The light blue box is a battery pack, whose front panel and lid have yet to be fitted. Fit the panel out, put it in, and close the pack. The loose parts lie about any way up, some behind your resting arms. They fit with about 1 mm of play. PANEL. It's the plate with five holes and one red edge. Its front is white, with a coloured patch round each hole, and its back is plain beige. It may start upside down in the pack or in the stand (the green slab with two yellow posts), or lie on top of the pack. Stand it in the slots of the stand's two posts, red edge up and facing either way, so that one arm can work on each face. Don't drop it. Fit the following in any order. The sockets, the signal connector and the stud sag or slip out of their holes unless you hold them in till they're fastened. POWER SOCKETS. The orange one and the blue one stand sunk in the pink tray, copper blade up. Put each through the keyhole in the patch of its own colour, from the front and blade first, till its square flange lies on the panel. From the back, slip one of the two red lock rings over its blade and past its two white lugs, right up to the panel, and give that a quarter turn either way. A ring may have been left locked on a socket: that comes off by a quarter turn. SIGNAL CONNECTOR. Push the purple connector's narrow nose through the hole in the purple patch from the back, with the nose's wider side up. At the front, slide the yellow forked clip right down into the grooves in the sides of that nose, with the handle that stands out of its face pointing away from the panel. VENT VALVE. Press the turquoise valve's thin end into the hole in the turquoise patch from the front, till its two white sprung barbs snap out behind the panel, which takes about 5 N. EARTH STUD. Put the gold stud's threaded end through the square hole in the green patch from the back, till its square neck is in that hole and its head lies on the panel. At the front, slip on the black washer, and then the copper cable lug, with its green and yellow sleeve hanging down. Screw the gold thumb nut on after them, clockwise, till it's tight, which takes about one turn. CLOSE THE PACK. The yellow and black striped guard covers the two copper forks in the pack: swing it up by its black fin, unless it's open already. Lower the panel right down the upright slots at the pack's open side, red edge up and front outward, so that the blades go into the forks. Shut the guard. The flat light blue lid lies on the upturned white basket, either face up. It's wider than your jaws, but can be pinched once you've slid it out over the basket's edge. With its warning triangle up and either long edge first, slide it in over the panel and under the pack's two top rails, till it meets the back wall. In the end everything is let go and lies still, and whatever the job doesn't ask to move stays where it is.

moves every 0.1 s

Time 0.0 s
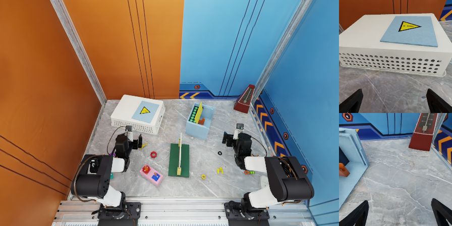C550 R599704379513541590599496487094 L447705380505539592599507492094

R489496493498500500500
R478492487497500501500
R468487480496500501500
R466484477496501502500
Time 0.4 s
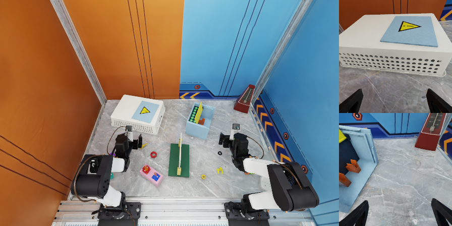C550 R592701377510543590599496491094 L447705380505539592599507492094

R471489475494503501500
R473492475492505501460
R474490476492505501460
R475487478493506501461
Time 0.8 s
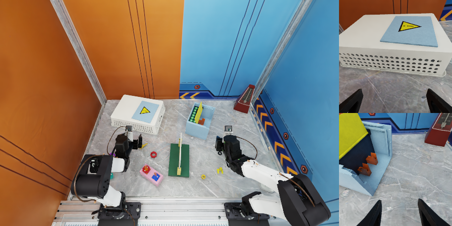C550 R579698369507548588600496494055 L447705380505539592599507492094

R476486477493506501481
R475487475493506501490
R476487475493506501500
R477486475494507500500
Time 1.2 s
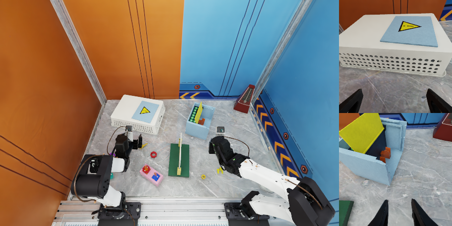C550 R565693362505554584600497496036 L447705380505539592599507492094

R478485475494507500500
R478486476494507500500
R478489475494507499500
R478491475493507498500
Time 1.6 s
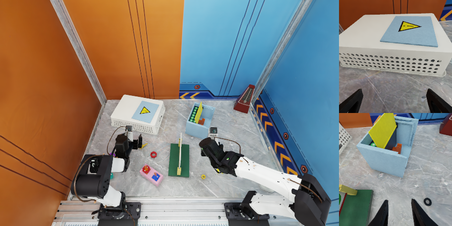C550 R553688355503559581600499496036 L447705380505539592599507492094

R479491475494506498500
R480489476494506498500
R480488476495506498500
R479487477495506498500
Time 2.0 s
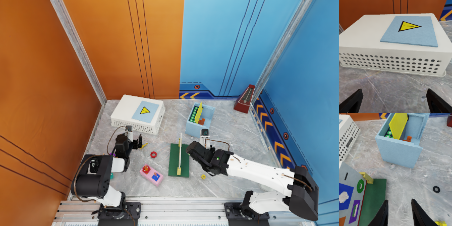C550 R541685348502564577600500496036 L447705380505539592599507492094

R480487477495506498500
R483488479496506497500
R487490481496505497500
R492492484497505496500
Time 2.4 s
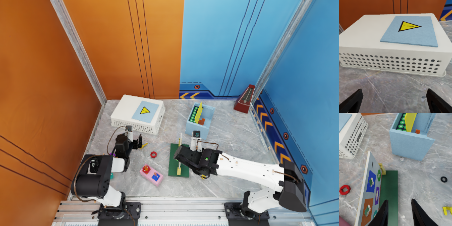C550 R531681342502568573600502495036 L447705380505539592599507492094

R500494489499505496500
R500494491499504496500
R500494492500503496500
R498493493500502497500
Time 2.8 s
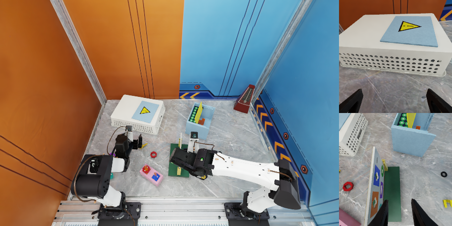C550 R528680339504570571600501493036 L447705380505539592599507492094

R498493494500502497500
R499494495500502497500
R498494495500502497500
R498495494500501497500
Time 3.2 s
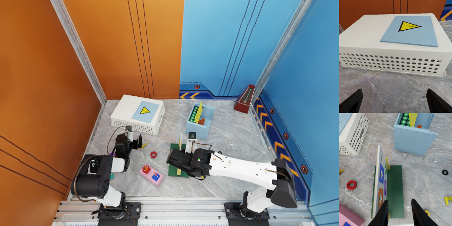C550 R526679338504571571600502493036 L447705380505539592599507492094

R499496494500501496500
R502497496500501496500
R504497497500501497500
R505498498500501497500
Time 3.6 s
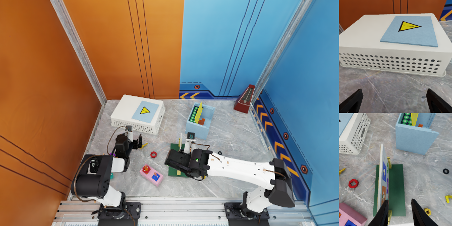C550 R524679337504571570600502493036 L447705380505539592599507492094

R504497498501501497500
R504497498501501497500
R504497498
R503497500
R503498501
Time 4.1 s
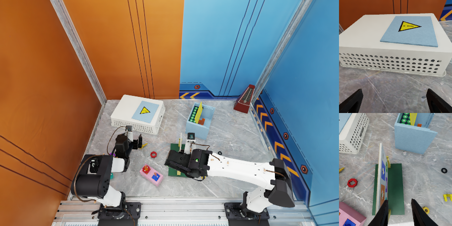C550 R525678336505571570600500492036 L447705380505539592599507492094

R502499501
R502499501
hold
hold
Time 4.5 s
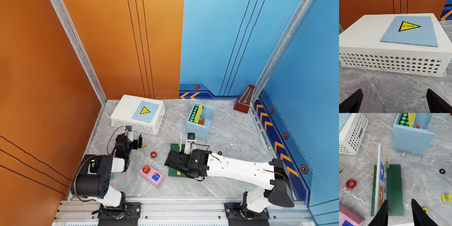C550 R525678336507571571600499492036 L447705380505539592599507492094

hold
hold
hold
R491499501
R484497502500500501500
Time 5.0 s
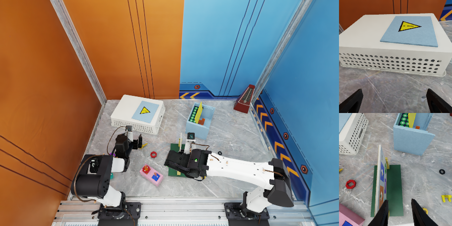C550 R524678336507570571600499492036 L447705380505539592599507492094

R484497502
R485497501
R488497501500500502500
R487497501
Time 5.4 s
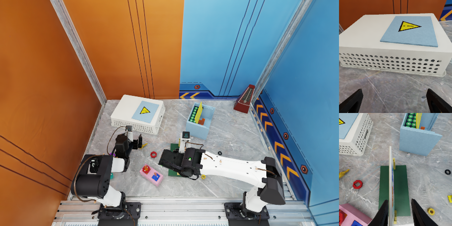C550 R519677337506570571600500492036 L447705380505539592599507492094

R490498501
R492499501
R495502502
R496504504
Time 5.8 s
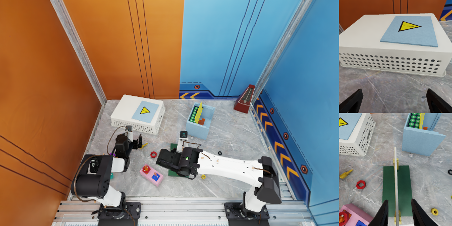C550 R517677338505570571600501492036 L447705380505539592599507492094

R496505506
R496505506
R497503505
R497501504
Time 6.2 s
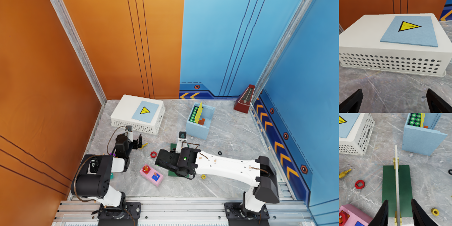C550 R516678338506570571600500492036 L447705380505539592599507492094

R497500503
R498500503
R498500503
R498500503
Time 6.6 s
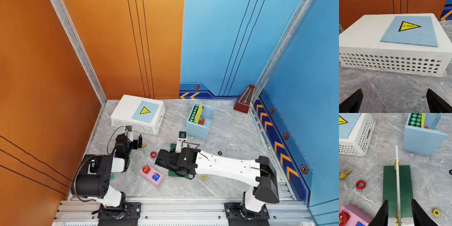C550 R516678338505570571600500492036 L447705380505539592599507492094

R499500502
hold
hold
hold
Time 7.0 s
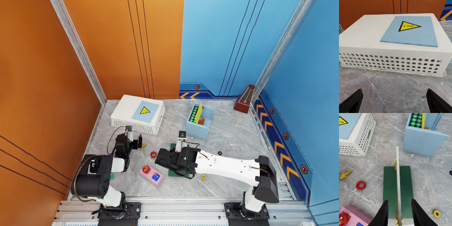C550 R516678339505570571600500492036 L447705380505539592599507492094

hold
R500503502
R500506505
R500509507
R501512506
R501515505
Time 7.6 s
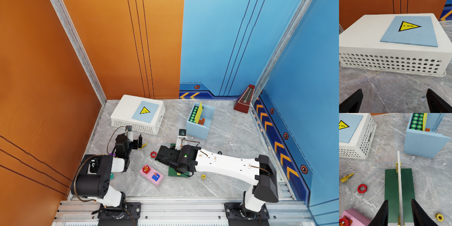C550 R515678341504569572600502492036 L447705380505539592599507492094

R502517505
R502517505
R502517506
R501516505
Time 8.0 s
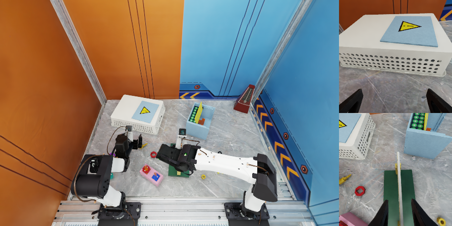C550 R516681344505569572600502491036 L447705380505539592599507492094

R501516505
R501514502
R501514502
R501514502
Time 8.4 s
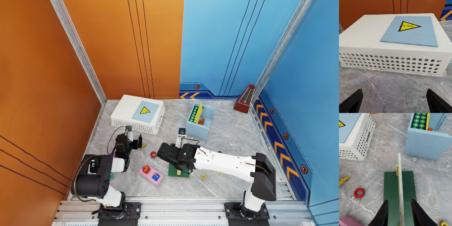C550 R515682346505569572600502492036 L447705380505539592599507492094

R502515503
R503516503
R502513501
R501511499
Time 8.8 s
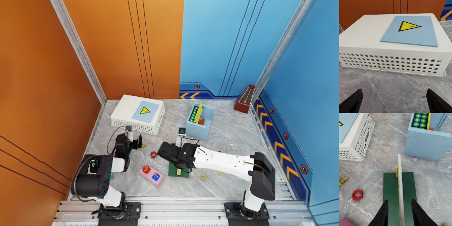C550 R516684348505569572600502492036 L447705380505539592599507492094

R501510497
R502509497
R502509497
R503509497
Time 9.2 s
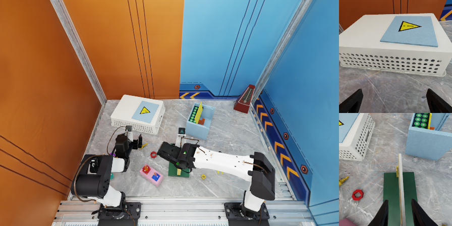C550 R516685348505570572600502492036 L447705380505539592599507492094

R502508497498499499464
R501505498499499500464
R500502499500500500486
R500501499500500501495
